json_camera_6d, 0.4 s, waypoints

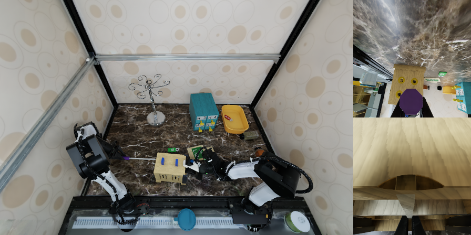R 52 304 830, -84 28 46, 10 -76 65, 6. L -300 220 813, 64 58 50, 6 -69 72, 17. Camera 883, 1 -65 -76
{"right": {"position": [0.052, 0.304, 0.830], "rotation": [-0.531, -0.590, -0.608, 0.099, -0.755, 0.648], "gripper": 0.006}, "left": {"position": [-0.300, 0.220, 0.813], "rotation": [-0.768, 0.425, 0.479, 0.064, -0.693, 0.718], "gripper": 0.017}}

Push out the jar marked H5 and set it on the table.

{"right": {"position": [0.069, 0.303, 0.824], "rotation": [-0.514, -0.599, -0.614, 0.098, -0.752, 0.652], "gripper": 0.000}, "left": {"position": [-0.300, 0.220, 0.813], "rotation": [-0.768, 0.425, 0.479, 0.064, -0.694, 0.718], "gripper": 0.000}}
